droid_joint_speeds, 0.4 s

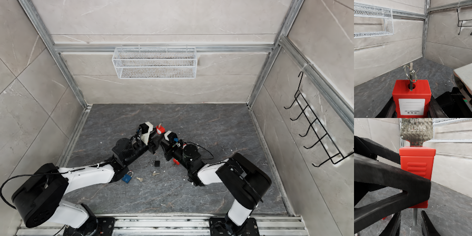R joints 42 97 31 65 -4 -1, 329 5 194, 69 72 -1, 72 -69 1, 25. L joints -39 85 35 51 5 0, 333 12 250, 71 -70 1, -70 -71 1, 38. Camera -120 -65 880, 65 0 -76, 0 -100 0

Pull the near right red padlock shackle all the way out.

[-0.01, 0.01, 0.00, 0.01, -0.02, 0.01, 0.74, 0.00, 0.00, 0.00, 0.00, 0.00, 0.00, 1.00]
